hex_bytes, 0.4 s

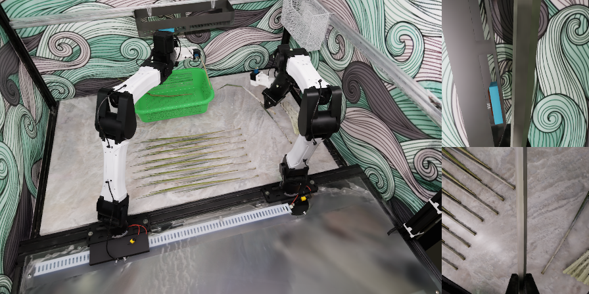R 179 741 855, -25 95 18, 64 2 77, 6. L -191 609 1058, -2 17 98, -7 98 -17, 2. Camera 929, 0 75 66, 100 0 0

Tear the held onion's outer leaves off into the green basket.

74799089F761741A24F5A761A7291B6D476B8A7FC4
